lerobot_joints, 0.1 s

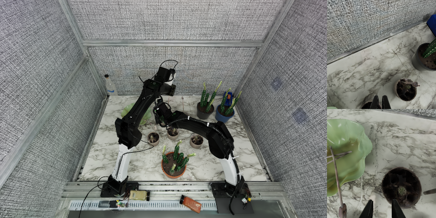R joints 48 124 102 -24 18 24, 425 93 133, 67 28 -69, 32 -95 -7, 24. L joints -29 128 142 -55 2 -2, 515 19 290, 64 -39 -66, -48 -87 5, 6. Camera -134 70 876, 64 0 -77, 0 -100 1
{"right_j1.pos": 48.4, "right_j2.pos": 124.4, "right_j3.pos": 101.9, "right_j4.pos": -23.7, "right_j5.pos": 18.0, "right_j6.pos": 23.9, "right_grip.pos": 25, "left_j1.pos": -28.8, "left_j2.pos": 128.4, "left_j3.pos": 142.1, "left_j4.pos": -54.8, "left_j5.pos": 1.7, "left_j6.pos": -1.6, "left_grip.pos": 6}

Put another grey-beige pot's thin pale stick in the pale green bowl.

{"right_j1.pos": 43.0, "right_j2.pos": 111.5, "right_j3.pos": 81.5, "right_j4.pos": -11.2, "right_j5.pos": 1.6, "right_j6.pos": 7.7, "right_grip.pos": 26, "left_j1.pos": -29.0, "left_j2.pos": 127.8, "left_j3.pos": 141.6, "left_j4.pos": -54.3, "left_j5.pos": 1.5, "left_j6.pos": -1.5, "left_grip.pos": 0}
